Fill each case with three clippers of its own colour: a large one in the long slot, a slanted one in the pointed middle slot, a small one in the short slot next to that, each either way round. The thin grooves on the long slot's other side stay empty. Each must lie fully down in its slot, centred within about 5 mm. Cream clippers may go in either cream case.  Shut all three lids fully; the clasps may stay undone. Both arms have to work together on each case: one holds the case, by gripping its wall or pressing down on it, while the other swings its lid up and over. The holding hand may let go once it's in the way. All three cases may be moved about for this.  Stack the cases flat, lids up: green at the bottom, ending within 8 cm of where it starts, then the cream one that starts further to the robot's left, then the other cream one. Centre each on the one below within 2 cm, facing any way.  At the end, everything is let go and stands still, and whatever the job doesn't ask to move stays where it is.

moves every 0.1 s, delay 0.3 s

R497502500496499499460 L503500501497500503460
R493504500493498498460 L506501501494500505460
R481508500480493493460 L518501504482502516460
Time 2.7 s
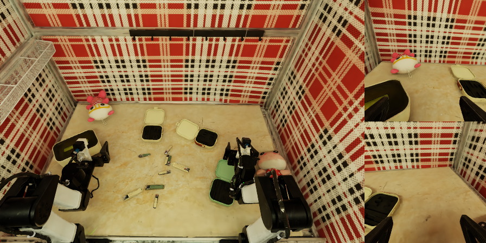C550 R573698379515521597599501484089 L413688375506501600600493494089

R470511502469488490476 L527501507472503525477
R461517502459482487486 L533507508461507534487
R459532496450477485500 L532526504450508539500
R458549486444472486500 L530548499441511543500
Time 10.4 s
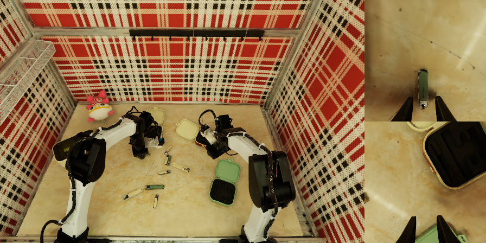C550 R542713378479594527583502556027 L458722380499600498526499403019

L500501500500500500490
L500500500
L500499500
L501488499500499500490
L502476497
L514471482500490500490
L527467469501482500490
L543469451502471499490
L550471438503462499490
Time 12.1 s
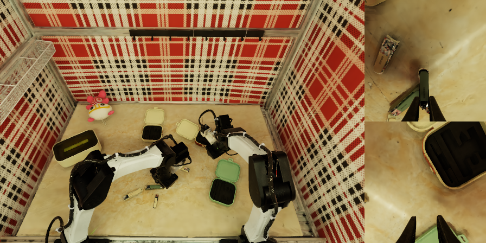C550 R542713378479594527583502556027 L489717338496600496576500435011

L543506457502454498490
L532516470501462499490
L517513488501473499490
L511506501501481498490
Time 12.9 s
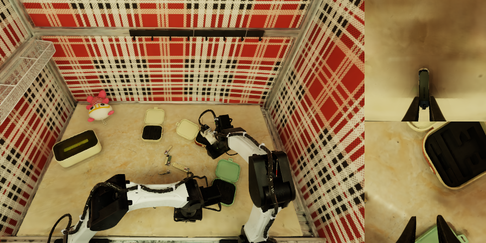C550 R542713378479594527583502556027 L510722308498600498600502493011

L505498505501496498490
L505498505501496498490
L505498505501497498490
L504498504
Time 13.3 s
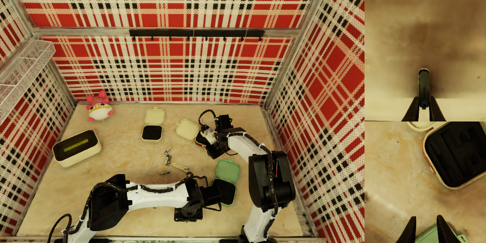C550 R542713378479594527583502556027 L511722308499600499600501496011

L503498504
L501498502
L499498501
L498498500
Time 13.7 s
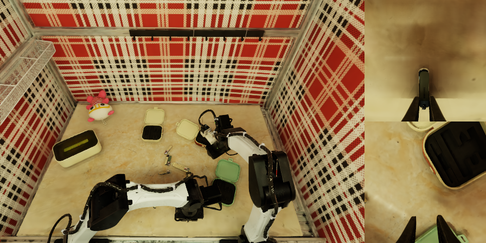C550 R542713378479594527583502556027 L512722309501600499600499499011

L498498500
L498499500
L498499500
L498499500
L498499500
L498499500
L498499500
L498499500
L498499500
L498499500
L498499500
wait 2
L499498500500500500514
L499497500500500500508
L499490500500500500506
L501483500
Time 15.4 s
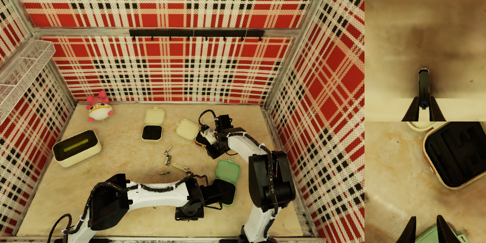C550 R542713378479594527583502556027 L512722309501600499600499499011

L503478500
L505475501
L497472505504501497500
L488468509507503496500
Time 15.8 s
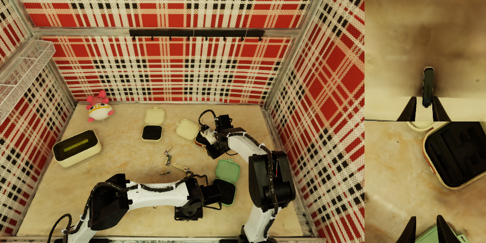C550 R542713378479594527583502556027 L511721309498600499600502499019

L465473521518507495508
L443482532526510495508
L432493542534512495500
L439496551538514493500
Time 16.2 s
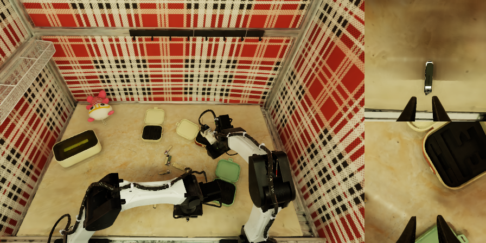C550 R542713378479594527583502556027 L508714311500600503600500498020

L462498547534513492500
L481499541529511492500
L504497530520508492500
L512497520513505493500
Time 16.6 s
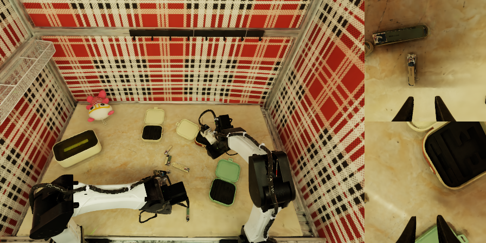C550 R542713378479594527583502556027 L480713320500596529599503489026

L516495513509503494500
L512496509506502495500
L509497505504502496500
L508498504503502497500
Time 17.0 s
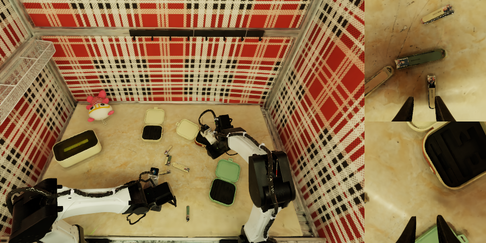C550 R542713378479594527583502556027 L476714327506589544598503482026

L507499503503501497500
L507499503503501497500
L505499502502501497500
L504499501
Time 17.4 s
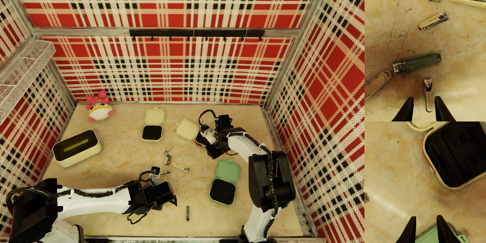C550 R542713378479594527583502556027 L477713328507588546598502482026

L503499501
L502499500
hold
hold
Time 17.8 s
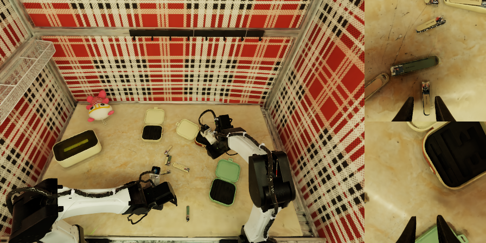C550 R542713378479594527583502556027 L478713328509587548598500481026

hold
L500501500500499500500
L500503499
L500509499500496500500
L500515500500495500500
L500519500500495501500
L500521499499496501500
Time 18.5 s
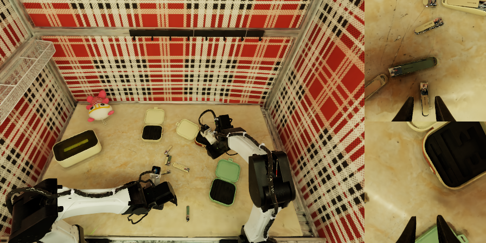C550 R542713378479594527583502556027 L479713329510587548598499481026

L500519499
L501516499
L501512499
L501511499
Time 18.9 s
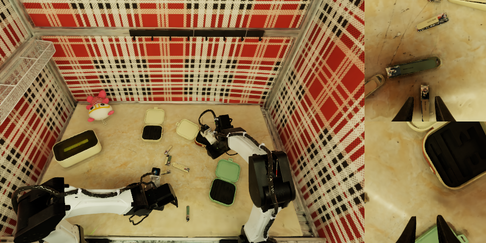C550 R542713378479594527583502556027 L478717329508587549599499484026

L500509499
L500508499
L499508498
L498508498
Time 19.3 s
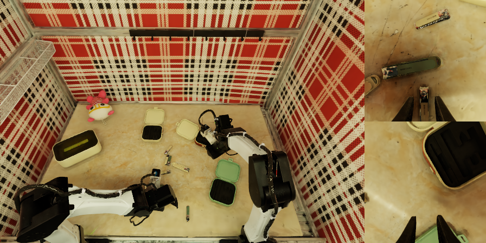C550 R542713378479594527583502556027 L479719329509587549599498484026

L498508498
L498506498
L499503499
hold
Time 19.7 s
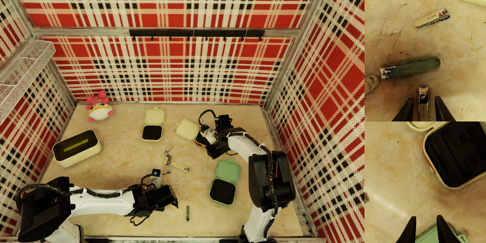C550 R542713378479594527583502556027 L479720329509587549599498485026

hold
hold
L500500500500501500474
L500500500500501500474
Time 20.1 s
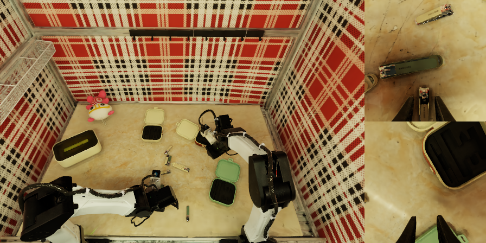C550 R542713378479594527583502556027 L479721329508587549599499486026

L500500500500501500491
L500500499500500500491
L500500500500500500491
L500499500
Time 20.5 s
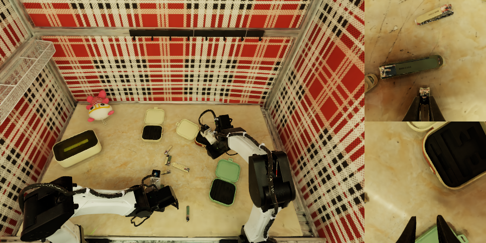C550 R542713378479594527583502556027 L479721329508587549599499486010

L500498500
L500481501
L500465502
L500454520
L502448538502499498491
L499463562502499499491
L496480574501499500491
L498493580
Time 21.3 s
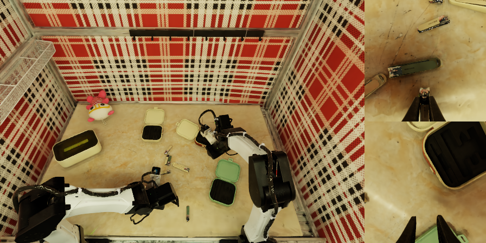C550 R542713378479594527583502556027 L479713331507587549599500486010

L503498583500503501491
L509494586502504498491
L511490589504504496491
L510489590504504496491
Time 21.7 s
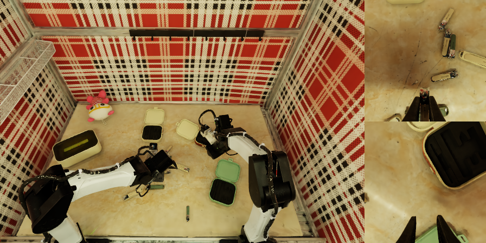C550 R542713378479594527583502556027 L475708355502586551600502494010

L508491590504503496491
L506495588503503497491
L504499584502502498491
L502505563501503499491
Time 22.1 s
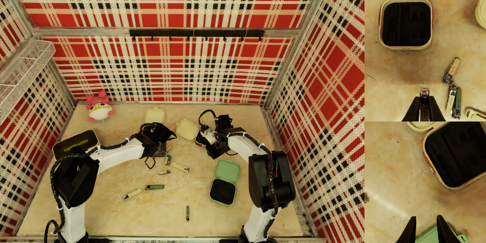C550 R542713378479594527583502556027 L476708384501585553600501496010

L501509544500503499491
L501508519498503499491
L504504510499503499491
L504498505500503498491
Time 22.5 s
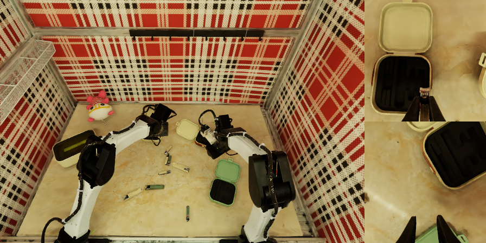C550 R542713378479594527583502556027 L477710410501582557600500498010

L504495506500502498491
L504494506501502497491
L504494506501502497491
L504495506501502497491
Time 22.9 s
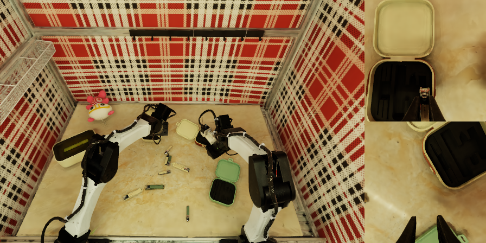C550 R542713378479594527583502556027 L477713412501584555600502497010

L504495506501502497491
L503495506501501497491
L502496506
L500498504
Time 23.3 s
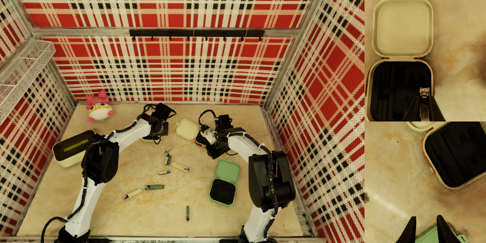C550 R542713378479594527583502556027 L477713412501584554600501496010

hold
hold
hold
hold
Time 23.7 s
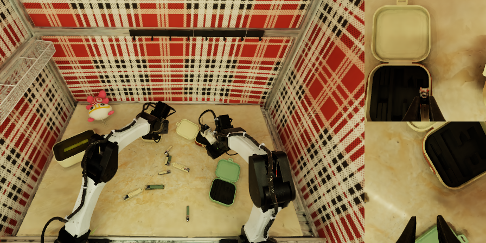C550 R542713378479594527583502556027 L478711414504583555600499495010

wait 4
L499500502
L498500503
L497500504
L496500505
L496503505
L496506505
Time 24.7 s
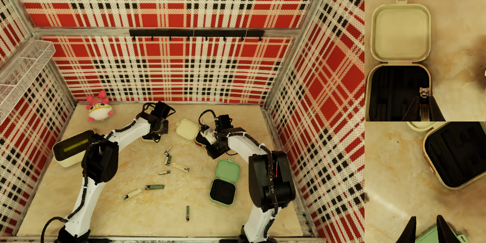C550 R542713378479594527583502556027 L478712414504584555600499495010

L497510504
L498512503
L499510501
L500509499
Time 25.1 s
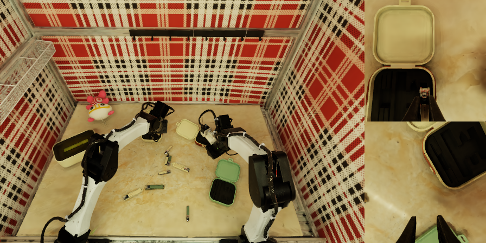C550 R542713378479594527583502556027 L476713415503583555600499495010

L499509497
L498509496
L498510496
L498510495
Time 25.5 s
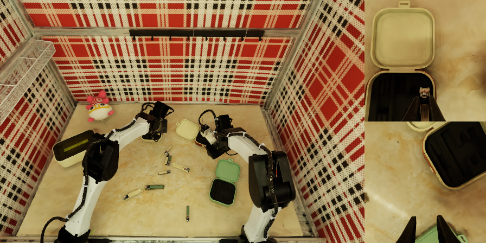C550 R542713378479594527583502556027 L477713417504582556600498495010

L498508496
L499505498
hold
hold
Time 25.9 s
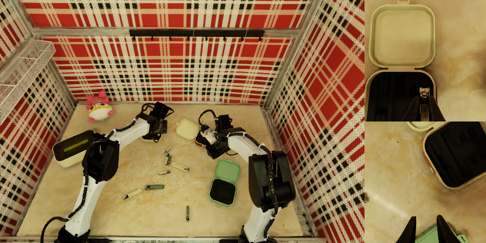C550 R542713378479594527583502556027 L476715416504583556600499495010

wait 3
L499500500
L498500500
L498500499
hold
L500499500
L501500501
